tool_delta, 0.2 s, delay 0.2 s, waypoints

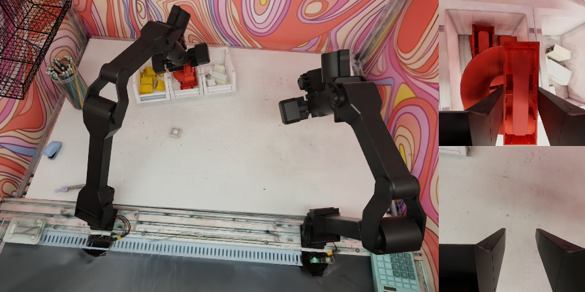R 257 612 453, -5 85 53, 97 -8 23, 31. L -94 697 684, 21 88 42, 96 -26 5, 27. Camera 811, 2 88 47, 100 -2 0

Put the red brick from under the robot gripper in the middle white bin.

R500500500500500500501 L492495518500501500473
